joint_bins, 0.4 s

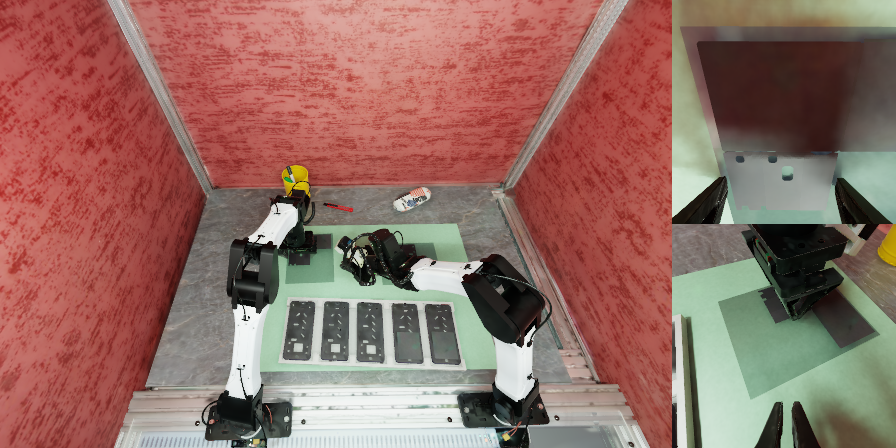R joints 37 116 67 12 -21 -16, 384 55 66, 38 72 -58, 89 -45 4, 5. L joints -13 138 117 -68 0 -13, 456 200 20, 0 0 -100, -1 -100 0, 76. Camera -86 87 883, 61 -1 -79, -4 -100 -2

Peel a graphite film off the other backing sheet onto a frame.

128 128 128 128 128 128 11 128 127 128 128 129 128 178
